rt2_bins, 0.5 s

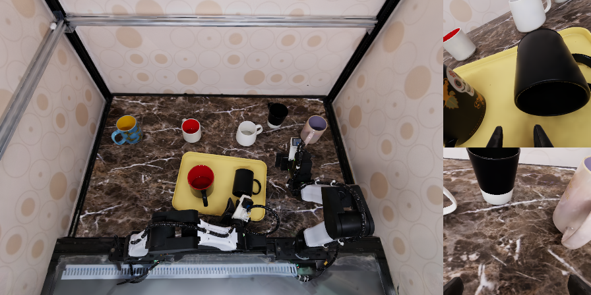R 382 -301 78, 88 -7 -47, -3 -100 9, 93. L 168 -51 64, 94 0 -35, -14 -92 -37, 27. Camera -105 20 997, 48 -2 -87, -1 -100 2

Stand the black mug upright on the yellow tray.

0 128 128 128 128 128 128 0 145 128 123 128 128 128 184
